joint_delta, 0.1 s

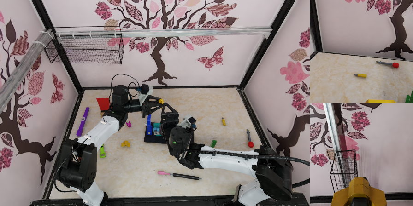R joints 60 90 54 37 49 92, 326 12 287, 98 19 1, 0 5 -100, 86. L joints -18 95 67 18 62 8, 375 31 290, 18 -98 -9, -98 -18 0, 24. Camera -126 64 894, 64 -1 -77, -3 -100 0

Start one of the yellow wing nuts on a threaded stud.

R483519520509471486501 L501498499497500501476
